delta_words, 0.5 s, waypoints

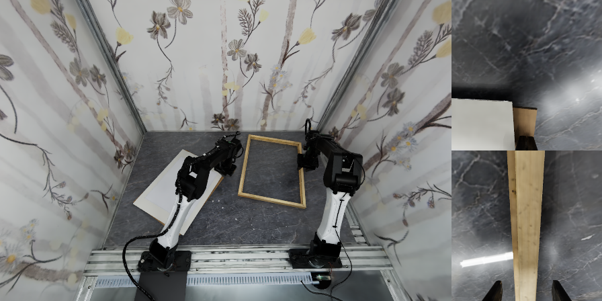R 437 848 575, 0 100 2, 98 0 -22, 37. L 2 864 543, -6 100 3, 88 7 -48, 0. Camera 880, 1 77 64, 100 -1 0

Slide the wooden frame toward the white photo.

R right 1 down 8 near 1 tipnear 1 L down 6 tipaway 0 open 1
